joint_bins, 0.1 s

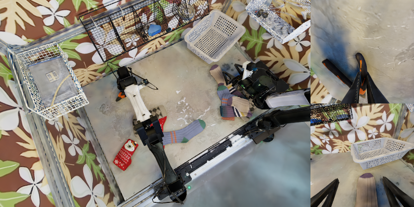R joints 1 85 9 68 -2 6, 356 -291 128, 99 5 -15, 3 -99 -10, 95. L joints -4 153 141 -65 0 85, 562 261 16, 22 0 -97, -97 0 -22, 15. Camera 207 288 856, 25 -14 -96, -50 -87 0

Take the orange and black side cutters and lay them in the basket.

131 127 130 129 117 147 255 126 90 74 159 139 132 0
